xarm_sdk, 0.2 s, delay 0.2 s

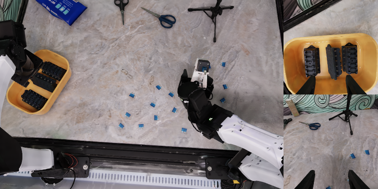R 311 -160 110, 90 -7 -43, -10 -99 -6, 54. L 305 404 128, 17 29 -94, 87 -50 0, 49. Camera -2 -5 845, 31 3 -95, 1 -100 -3
right.set_servo_cartesian([310.9, -159.5, 110.1, -172.3, -64.3, -12.9])
right.set_gripper_position(510)
left.set_servo_cartesian([305.2, 403.6, 127.9, 179.8, -19.9, 60.3])
left.set_gripper_position(470)

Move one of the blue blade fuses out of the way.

right.set_servo_cartesian([280.8, -126.2, 85.3, -175.9, -53.1, -18.7])
right.set_gripper_position(403)
left.set_gripper_position(459)
